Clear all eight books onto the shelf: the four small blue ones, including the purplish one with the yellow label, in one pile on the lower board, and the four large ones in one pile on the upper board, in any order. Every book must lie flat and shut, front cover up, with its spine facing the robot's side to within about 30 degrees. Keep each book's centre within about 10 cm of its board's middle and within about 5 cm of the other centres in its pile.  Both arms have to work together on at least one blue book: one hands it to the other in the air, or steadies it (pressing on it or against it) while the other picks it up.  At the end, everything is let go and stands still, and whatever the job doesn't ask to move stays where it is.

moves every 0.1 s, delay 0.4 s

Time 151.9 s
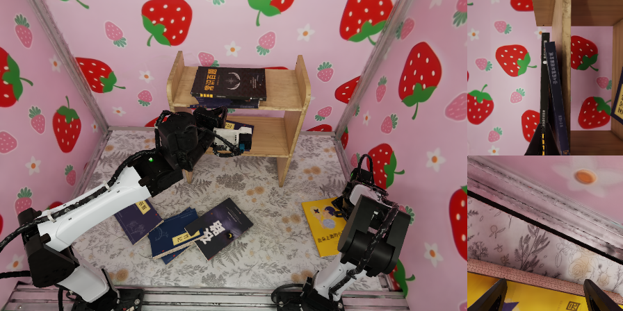C551 R615711348533594510540496408084 L497605375544504590498600497003

R506487507504501496500
R504492504502501497500
R502497500
hold
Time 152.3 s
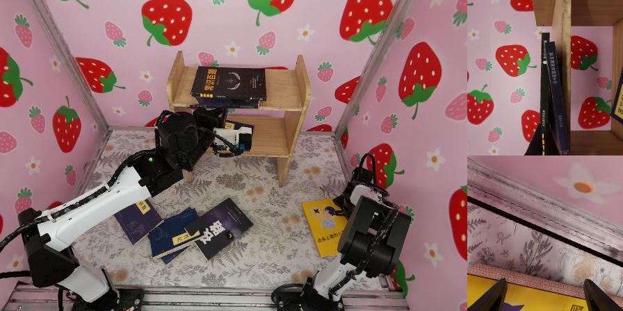C551 R617709350535593514538500408084 L497605375544504590498600497003

hold
hold
hold
hold
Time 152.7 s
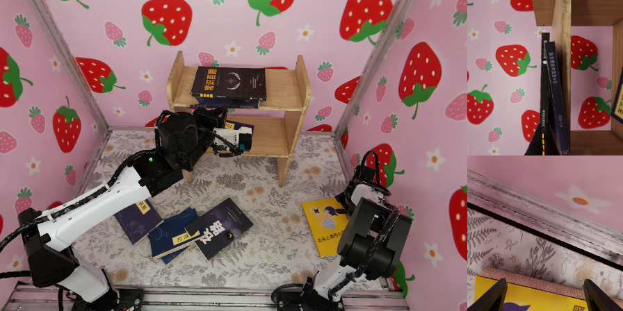C551 R619707352537591517537502407084 L497605375544504590498600497003

R500506496500506501500 L495510494496502500500
R501511493500512501500 L491520488493503500500
R501516490499517501500 L495545489484507499500
R500521488499520501500 L501560494477509497500
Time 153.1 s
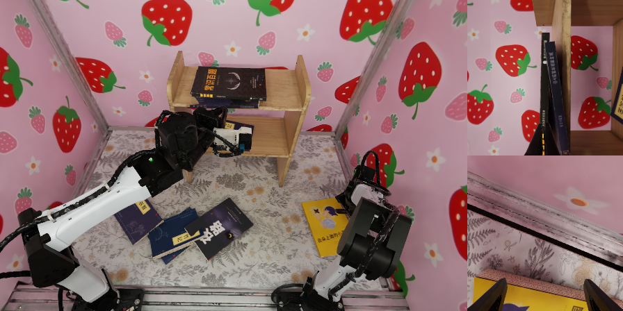C551 R619707352538591516537501407084 L497605375544504590498600497003

R499528489497515501500 L505575498470510496500
R498531491497509502500 L506588498465510496500
R496531492497504502500 L505595493460509495500
R495529493497502502500 L504600488457507495500
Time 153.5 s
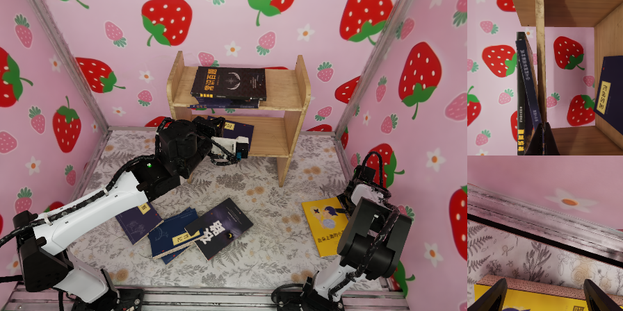C551 R620707350541590513524504403084 L496617373547515587496599485003

R496525495497501501500 L499599481454504494500
R497523495497500501500 L495596475452502494500
R496520495497500501500 L490590469450498493500
R495519494496500502500 L487586464449496493500
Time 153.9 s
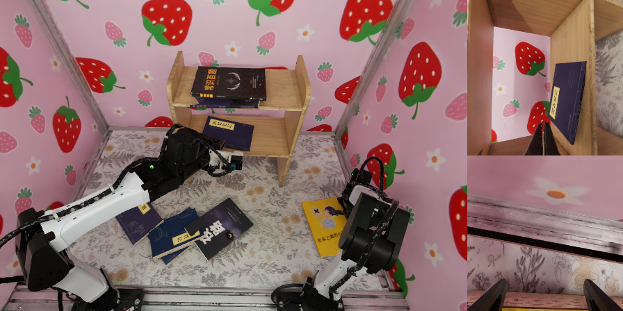C551 R620713349541591510516504401084 L495643373552541575497588453003

R489516492496500502500 L483581457448493493496
R483513491496500502500 L481576452447491494500
R476513491496498502500 L483565453452490495500
R472510492496497502500 L485556455457490495500
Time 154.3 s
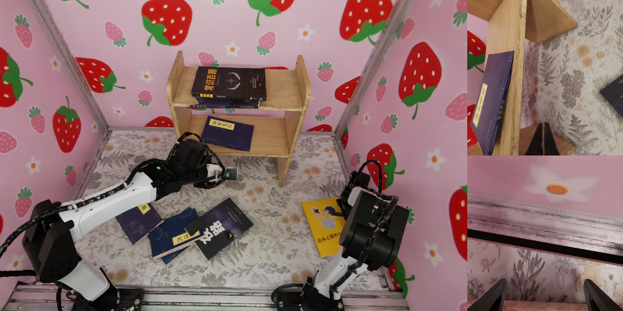C551 R620715349542590511516505401084 L492666368553565554501564423003

R470507493497496501500 L490548464467492496500
R466508493497495502500 L493544472475494497500
R461509492496494503500 L498529482484497497500
R458510491496493503500 L501515490491499497500
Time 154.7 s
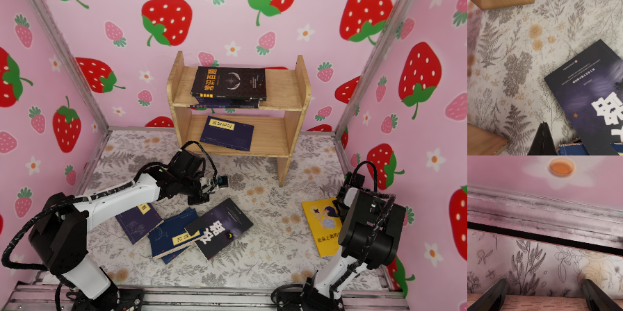C551 R616717349542590510517503402084 L485690356551583523514519403000

R452511489496492503500 L504503496495500496500
R448512486495492504500 L504500498496501497500
R447512484495491504500 L502501497496501498500
R447513482494492504500 L502502496496501498500
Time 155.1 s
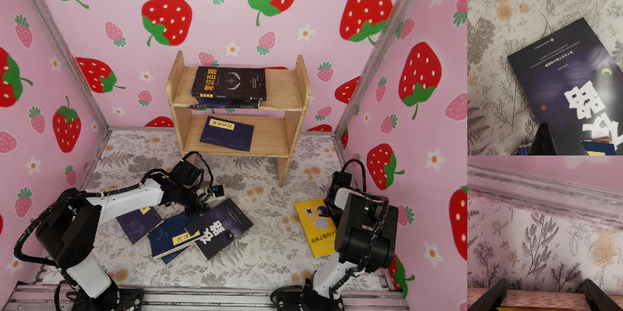C551 R608716351543589514523504403084 L482700350550586511519501402000

R448513478493492504500 L501502497497501499500
R448514477493492504500 L501501498
R458514476493494504500
R467514476493496504500
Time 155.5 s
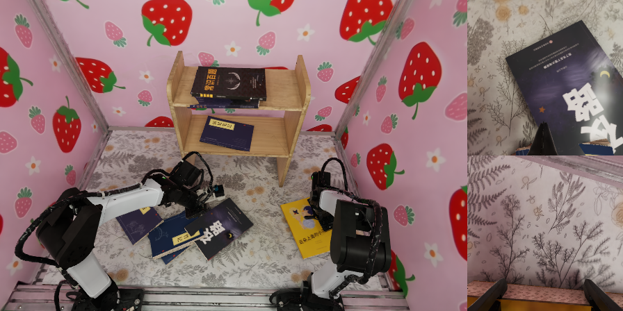C551 R592715353542588521535506406084 L483700350552585510520499402000

R481514478493499504500
R489514479493501503500 L500498501
R497510482492501503500 L500498501
R501506484492500503500
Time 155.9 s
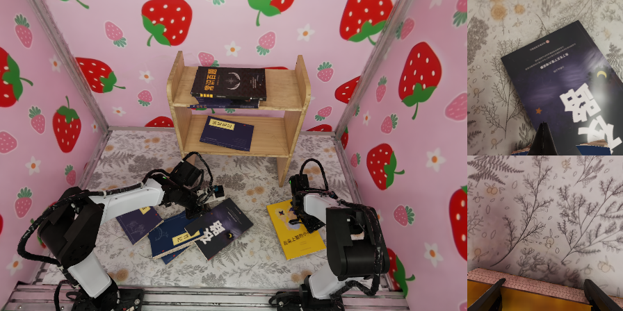C551 R579715352540588525543506410084 L483701349552585508519497402000

R501493485492500503500
R499481486493499503500
R489471486496497506500
R480468483498495508500
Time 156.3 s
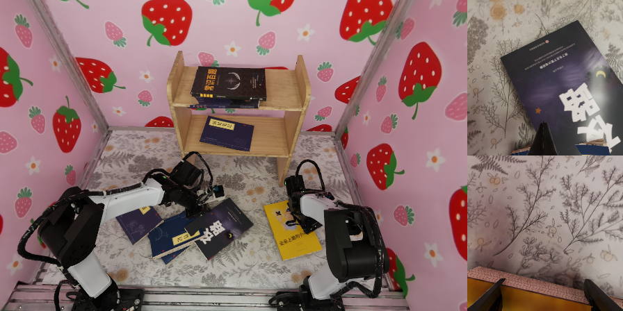C551 R577715351540588525543506410084 L483701349552585507519497402000

R460482473501490515493
R442495467503487520493
R431506462505485524491
R429511462505485526495
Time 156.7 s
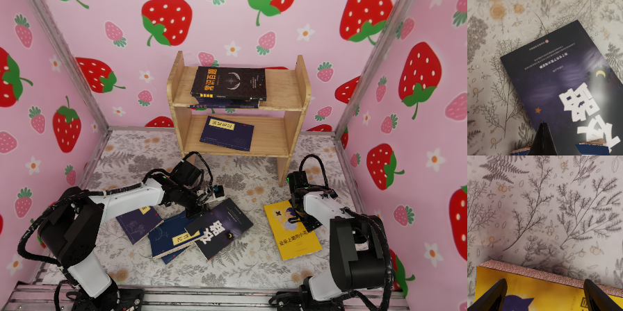C551 R577707351537589526543509410084 L483701349552585507519497402000

R429511465507486527492
R428508470509487528495
R427506473510487528492
R427504475511488528495
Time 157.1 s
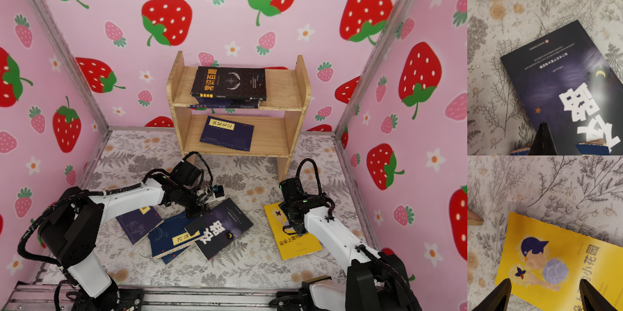C551 R557701342513590541554528421073 L483701349552585507519497402000

R427502477512489528492
R428500478513489529495
R432497482513491528493
R436493486514493528495
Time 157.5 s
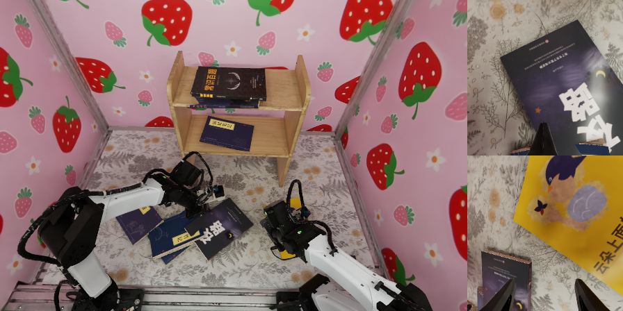C551 R537702334486585551557549434064 L483701349552585507519497402000

R443492491513495525494
R451493493512496522500
R468491499509499517500
R482488503507500513500
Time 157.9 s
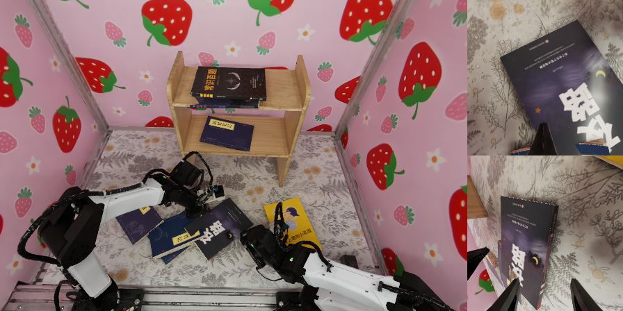C551 R512704324453568556550573453054 L483701349552585507519497402000

R491488505505501509500
R497496502502501504500
R501503500
R502505499
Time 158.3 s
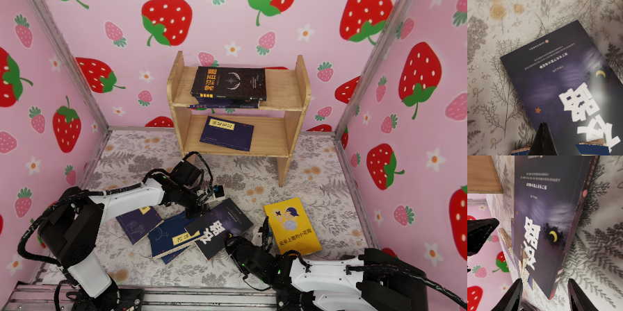C551 R501704322441556559540583461050 L483701349552585507519497402000

R502506498
R502506498
R501504499
R500502499
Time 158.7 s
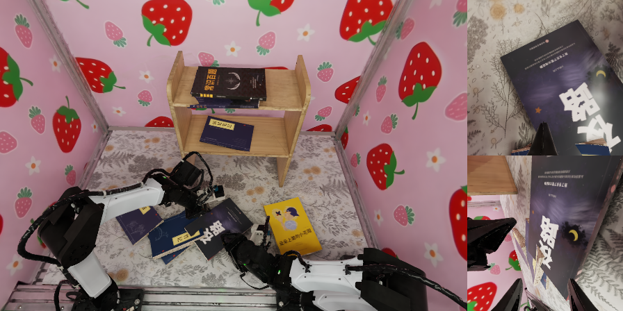C551 R499701323440552561536586463050 L483701349552585508519497402000

hold
hold
R500510498 L500508500
R500519497 L500517500
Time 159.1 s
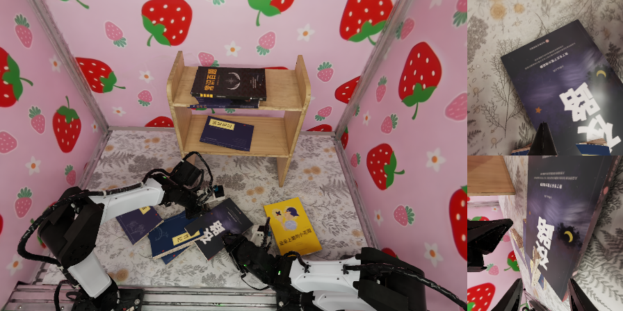C551 R500703323440553560537585462050 L483701349552585508519497402000

R501524497 L500523500
R499518500 L498530498
R495507503502500505500 L498532496
R493502504503500507500 L497531496497500501500
R495501503502500505500 L497527496497500501500
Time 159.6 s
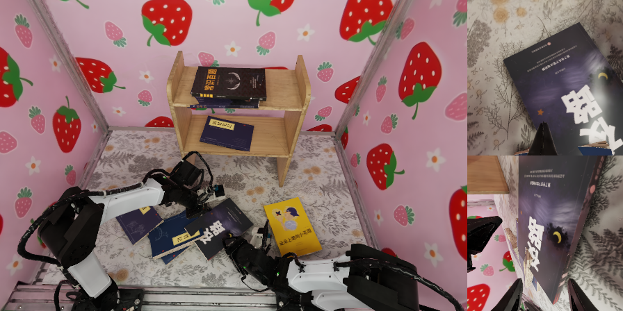C551 R501708321441555559540583462050 L484701350553584509519499402000

R497504502501500503500 L497525496497500501500
R500506501 L497522496497500501500
R501507500 L497521494497500502500
R503508499 L496519493496500502500
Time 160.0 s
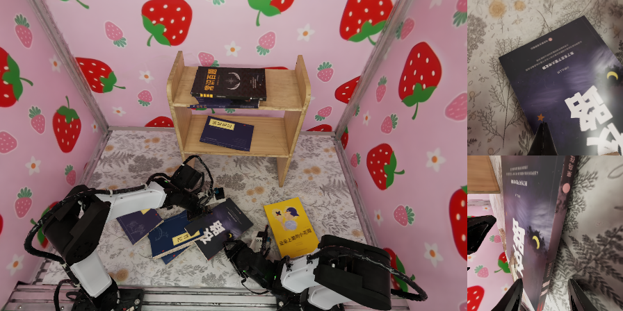C551 R500713322440553560537585463050 L484706350554584510519499402000

R504508499 L496518493496500502500
R505508498499500497500 L496519493496500502500
R505508498499500496500 L496519492496500502500
R505508498499500496500 L496516493496500502500
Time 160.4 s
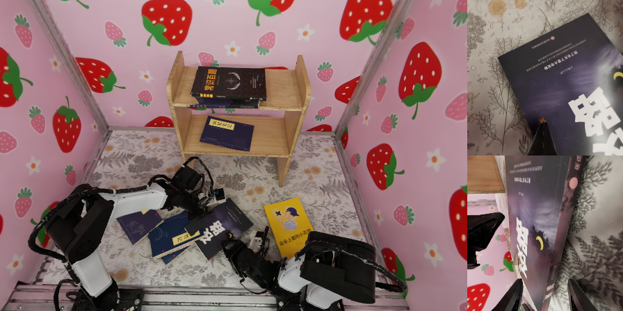C551 R499713322438550561535587464050 L484707351554583511519500402000

R505508498499500496500 L498508496
R505508499498500496500 L499504497
R505508499498500496500 L499504497
R505508498498500496500 L499503497
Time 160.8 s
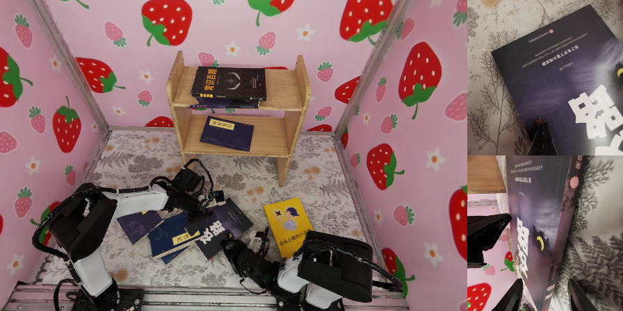C551 R499713322438550561534587464050 L483711350553584509519498402000

R504508498498500496500 L498503497
R504507499499500497500 L498503497
R504506499499500497500 L498503497
R504506499499500497500 L498503497
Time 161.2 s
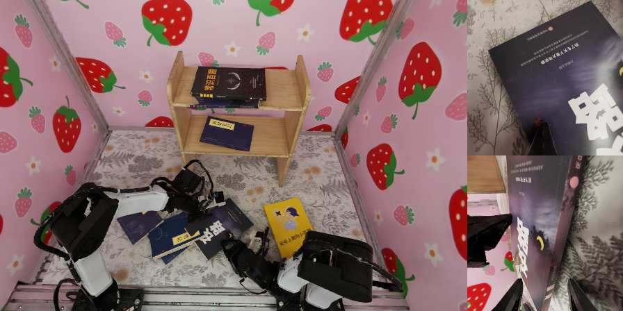C551 R499713322438550561534587464050 L484711350553584509519499402000

R504506499499500497500 L498503497
R503506499499500497500 L498503497
R503506498 L498503497
R503506498 L498503497
R504506499 L498503497
R503506499 L498503497
R504506499 L498503497
R504506499 L498503497
R503506499 L499502498
R503506499 L499502499
R503506499 L499502498
R503506499 L499501499
R503506499 L499501499
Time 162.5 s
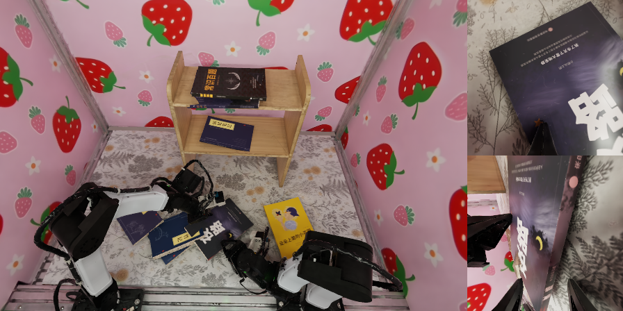C551 R499713322438550561534587464050 L484711350554584509519498402000

R503506499 L499501499
R504506499 L499502499
R503506499 L499502499
R503506499 L499501499
R503506499
R503506499 L499501499
R501502501 L499502499
R499499503 L499503499
R496499507 L499503499
R492499509 L499503499
R490499512 L499503499
R487498511 L499503499
R489495506495498507500 L499503499
R491492501490498513500 L499503499
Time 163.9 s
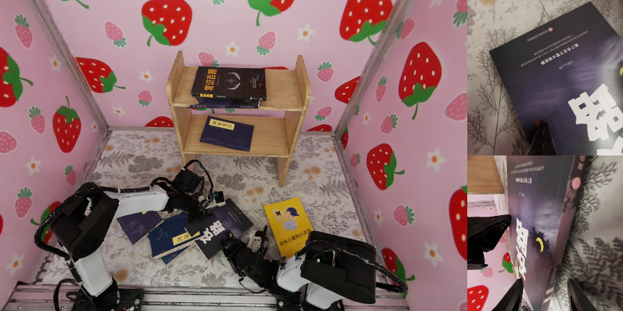C551 R498713324440552561536585463050 L484711350554584509519498402000

R492485499492498514500 L499503499
R492479499496498512500 L499502499
R491471501502498512500 L499501499
R489463505506499513500
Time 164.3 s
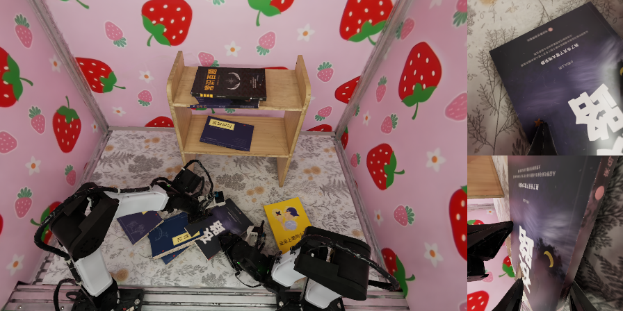C551 R496713327440553560534585459049 L484711350554584509519498402000

R486455510509500516500 L499500499
R482448514512500518500 L499499499
R479451517512500518500
R476453520512500518500
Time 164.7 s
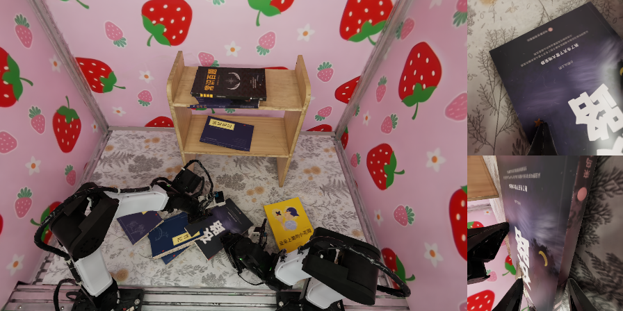C551 R498713326439555557533583455049 L484711350554584509519498402000

R474454522512500518500
R471454522512500518500
R471453519512499519500
R472451517512499519500
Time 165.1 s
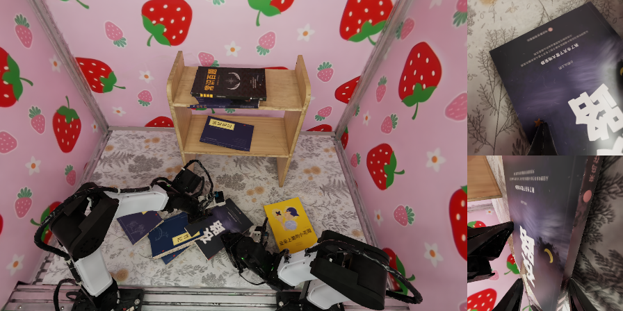C551 R498711326438554557532583455050 L484711350554584509519498402000

R474450516512499520500
R474449515512499520500
R474450515512499520500
R474450515512499519500
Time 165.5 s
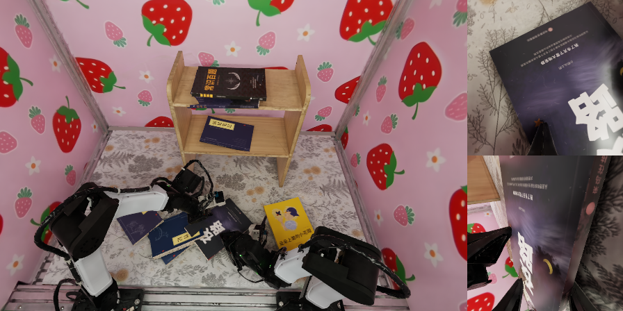C551 R498713328440555557533583455050 L484711350554584509519498402000

R474450515512499519500
R475451515512500519500
R476452514512500519500
R479455513511501518500 L500500498
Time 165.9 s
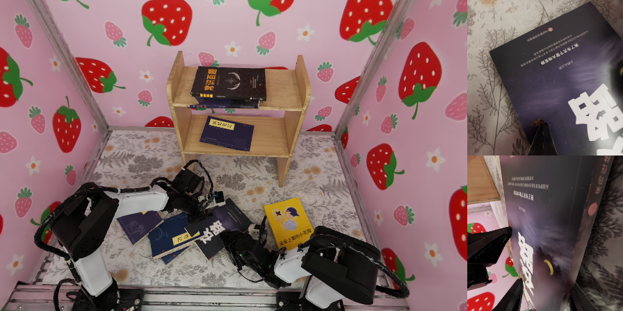C551 R498713328439555557533583455050 L484711350554584509519498402000

R482458512510501517500 L500500496
R484461511510501516500 L500501496
R487465509509501515500 L500501495
R491473507507501512500 L500502494
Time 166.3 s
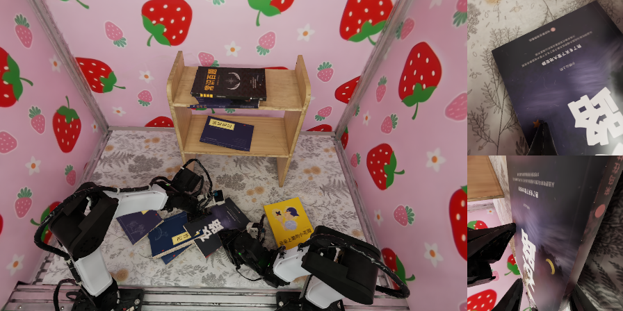C551 R496711329438553557532584457050 L483711351554584510520498402000

R494480505505501509500 L500503493
R496487503503500506500 L500504492
R498494501501500503500 L499505491498501502500
L499506490497501502500
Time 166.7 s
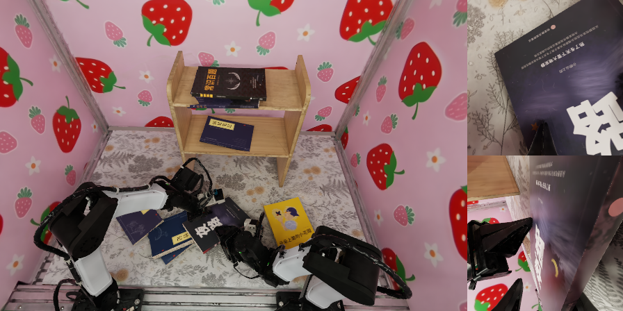C551 R492704331433543561523590462050 L483710352554583511521499402000

R501503498 L499506490497501502500
R501504498 L499506490497501502500
R501504498 L499506490497501502500
R501504498 L499506490497501502500
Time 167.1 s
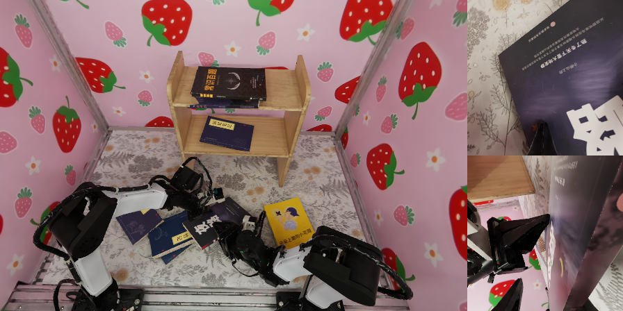C551 R491700333431537563518592465050 L483709353555583512521500402000

R501504498 L499506490497501502500
R501504498 L499506490497501502500
R501504498 L499506490497501502500
R501504498 L499506490497501502500
R501504498 L499506490497501502500
R502507497498499498484 L499506490497501502500
R502509495497499498484 L499506490497501502500
R504512494497499498460 L499507489497501502500
R505515492497500498465 L499507489497501503500
R505513494498500498485 L497502487496501503500
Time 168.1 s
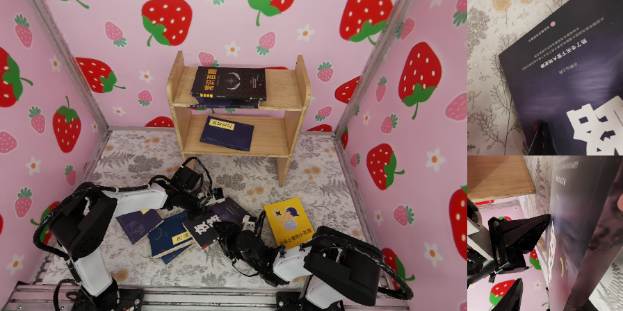C551 R491700333431537563518592465047 L483709353555583512521500402000

R504511496500500498489 L494496487496501503500
R504509496500500497489 L480476485497502502514
R504507497500500497490 L466457483498503502506
R507497499504502498490 L448441482507510500507
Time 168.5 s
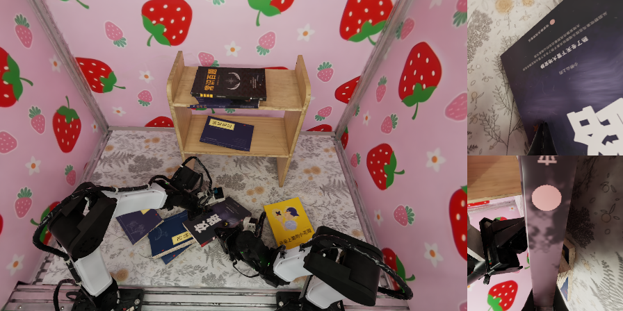C551 R491702332431539561518591462012 L484709353555583512521501402000

R509488501507504500490 L442428490519516495500
R514478506513509501490 L444424496533523492515
R520476510517513500490 L449427496541528492511
R524480515519517499490 L459440491542530495514
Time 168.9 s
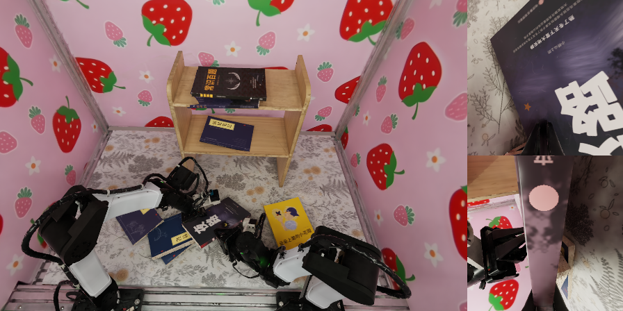C551 R491701331431538561517591462012 L473705346548587504519494402006

R526481519519519498490 L466448490542529497508
R521489515514515497490 L484460497534523497500
R516498509508510496490 L497468505525516496500
R512508503504506495490 L506473512519511495500
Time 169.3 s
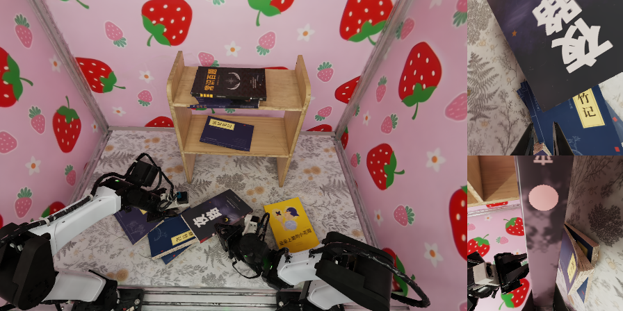C551 R492692333433527569510596472012 L454691342552584514506513401023

R509513500501503494490 L506475515516506495500
R508515498500502493490 L506475516515503495500
R507516498500501493490 L505475517515502494500
R506515498500501494490 L505475517514501495500
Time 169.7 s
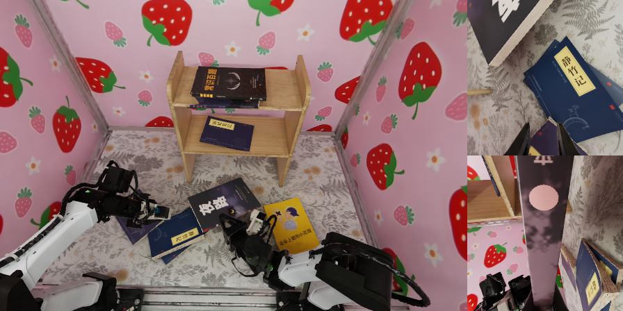C551 R496685338442514580503599485012 L446686336555581519487531406029

R503510499500501495490 L504478515512501496500
R501503499 L504484512509500497500
L502489509506500498500
L501494506503499499500
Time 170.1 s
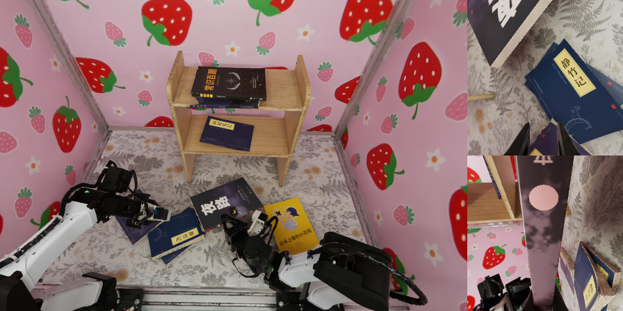C551 R497686338443515581506599486012 L446684337557579521484535408029

L500497503
hold
hold
hold
